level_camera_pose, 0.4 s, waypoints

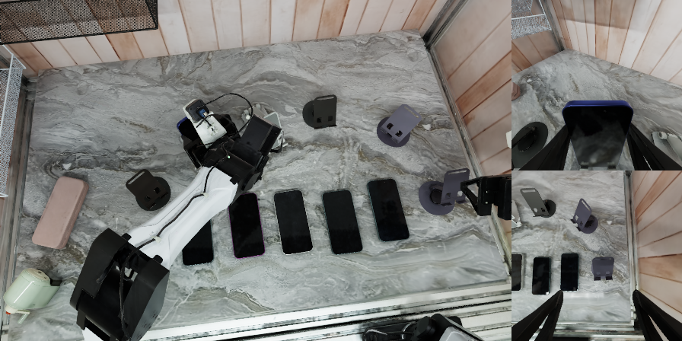R 423 570 171, -9 86 50, 99 3 11, 93. L -131 654 322, -62 41 67, 74 2 67, 71. Camera 771, -1 94 33, 100 1 0
R606642293491586550599503511093 L467663331438541567574502567071

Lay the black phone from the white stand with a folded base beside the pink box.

L466655331438538569572494569046
